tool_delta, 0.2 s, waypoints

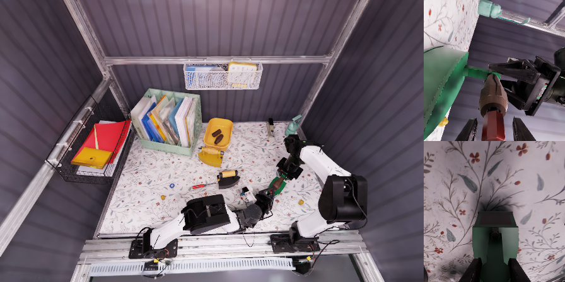R 356 781 406, 0 100 0, 72 0 -69, 24. L 281 781 327, 70 -1 72, -19 -97 17, 34. Camera 883, 0 78 63, 100 0 0

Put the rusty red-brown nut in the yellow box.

R500500500500500500491 L502498498501501562501
